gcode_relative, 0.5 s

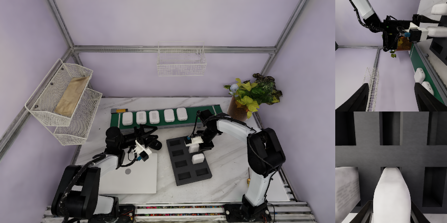R 308 -118 59, -8 29 -95, 98 21 -2, 48. L 296 114 227, 30 -95 0, -1 0 -100, 64. Camera -119 70 887, 64 -2 -77, -2 -100 1

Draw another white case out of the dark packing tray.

T1 G91 G1 X-0.1 Y-0.2 Z-0.4 A-0.2 B0.0 C-0.1 S11.8
T2 G91 G1 X0.0 Y0.0 Z0.0 A0.0 B0.0 C0.0 S64.8
